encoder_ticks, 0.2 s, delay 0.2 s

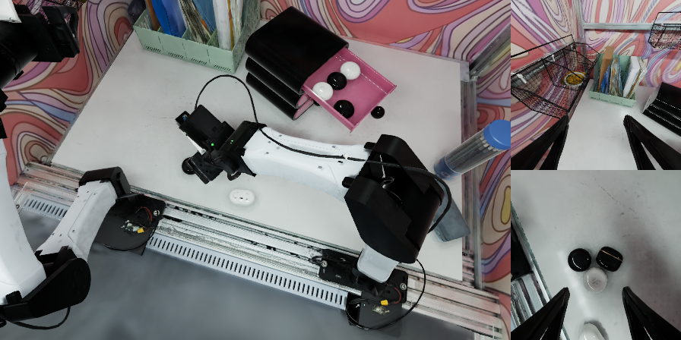R joints 72 107 74 -27 4 7, 157 122 79, 23 45 -86, 89 -45 1, 69. L joints 26 35 68 -50 11 3, 198 362 387, 93 23 -27, 24 -97 0, 72. Camera -96 -66 696, 38 10 -92, 28 -96 0
2862,3260,2886,1738,2092,2122,69,2343,2447,2826,1482,2178,2084,72

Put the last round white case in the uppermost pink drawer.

2863,3274,2890,1752,2085,2112,70,2343,2447,2826,1482,2178,2084,72
